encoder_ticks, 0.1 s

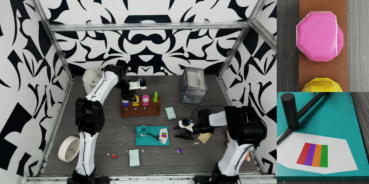R joints 0 109 41 -20 -66 -87, 263 -155 34, 2 91 -41, 100 -2 1, 45. L joints -17 128 123 -71 29 67, 431 84 161, 2 -51 -86, -100 -3 -1, 53. Camera -124 68 889, 63 -1 -78, -1 -100 0
2043,3293,2520,1825,1299,1062,45,1855,3500,3445,1237,2373,2815,53

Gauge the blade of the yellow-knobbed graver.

2043,3293,2520,1825,1299,1062,46,1854,3471,3405,1285,2360,2796,54
